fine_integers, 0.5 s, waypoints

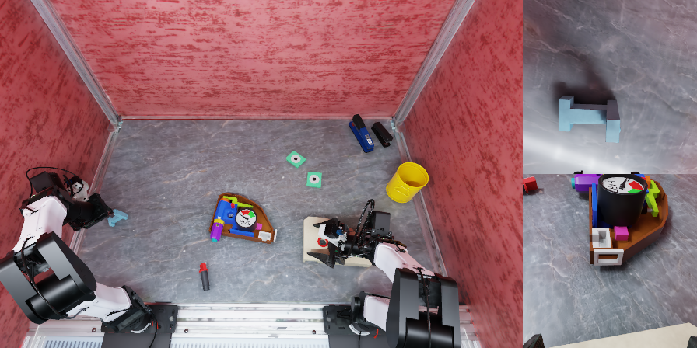R 207 -189 79, 29 87 -40, 96 -28 10, 80. L 280 444 97, 36 -11 -93, 46 -84 28, 28. Camera -83 -38 924, 52 1 -85, 1 -100 -1
20663,-18863,7947,-17366,-13889,-12279,7984,28000,44381,9695,27890,7762,4755,2832

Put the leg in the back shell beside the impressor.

20605,-18884,7894,-17365,-13887,-12274,7952,30415,43697,4981,27924,7183,4728,2688
